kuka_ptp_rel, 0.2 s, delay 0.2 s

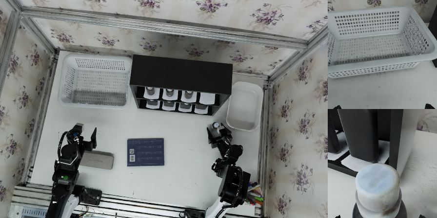R joints -12 123 37 65 -37 -12, 446 -278 33, 84 47 -26, 49 -87 0, 68. L joints 0 43 30 -11 1 0, 297 301 195, 91 0 -42, 0 -100 0, 74. Camera 157 -62 1481, 22 4 -97, 20 -98 1

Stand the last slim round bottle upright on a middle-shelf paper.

R: PTP_REL {A1 -0.03, A2 -0.06, A3 0.15, A4 -0.39, A5 -0.08, A6 -0.22}
R: GRIP(69.2)
L: GRIP(74.0)
